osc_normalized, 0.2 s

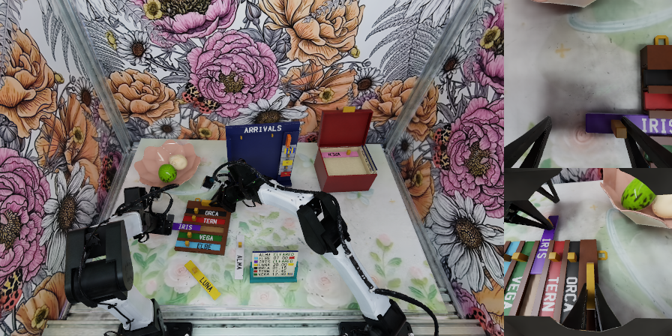R 420 179 33, 8 77 -63, 100 -10 0, 10. L 342 365 25, 48 -2 -88, -11 -99 -4, 91. Camera -140 58 887, 65 -2 -76, -1 -100 2

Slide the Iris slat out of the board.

[0.002, 0.003, -0.001, 0.000, 0.000, 0.000, 1.00, -0.001, 0.002, -0.002, 0.002, 0.004, -0.001, -0.08]
